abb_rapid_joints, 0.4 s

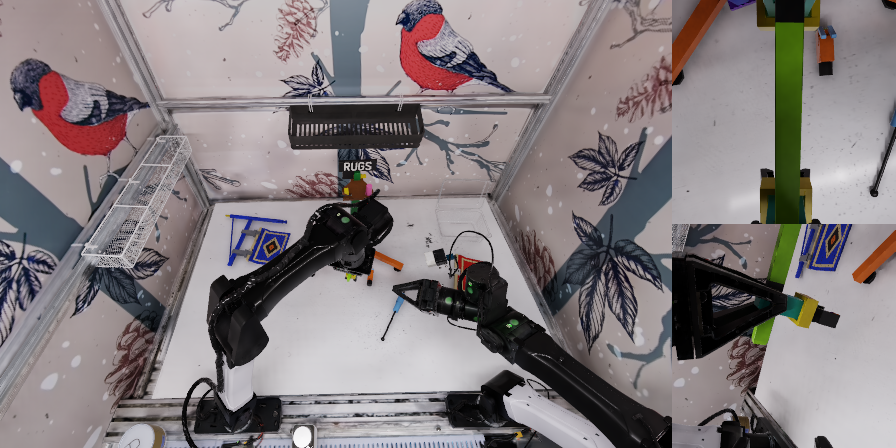R joints 27 47 29 -2 -35 54, 214 -86 229, 41 87 -28, 25 -40 -88, 26. L joints -48 108 109 -77 -10 -30, 292 22 215, 30 -6 -95, -28 -96 -2, 17. Camera -126 65 876, 65 -1 -76, -2 -100 -1
T_ROB_R: MoveAbsJ [27.0,47.3,28.8,-2.5,-35.5,53.7], vmax, fine, tool0;
T_ROB_R: g_MoveTo 26.2;
T_ROB_L: MoveAbsJ [-47.9,107.7,109.5,-77.3,-9.5,-30.1], vmax, fine, tool0;
T_ROB_L: g_MoveTo 16.6;

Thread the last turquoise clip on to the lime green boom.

T_ROB_R: g_MoveTo 25.7;
T_ROB_L: MoveAbsJ [-46.6,105.1,106.6,-75.3,-8.2,-26.1], vmax, fine, tool0;
T_ROB_L: g_MoveTo 0.0;
